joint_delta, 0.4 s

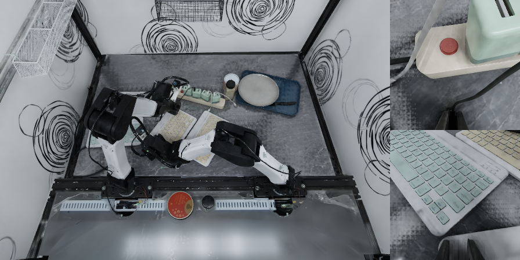R joints 74 133 83 15 21 16, 199 248 19, 53 63 -57, 77 -64 -1, 21. L joints -26 108 52 9 6 4, 403 125 15, 57 -30 -77, -47 -88 0, 8. Camera -168 28 854, 45 0 -89, -1 -100 -1

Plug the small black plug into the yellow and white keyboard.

R499507497481500506501 L500488498501500499492
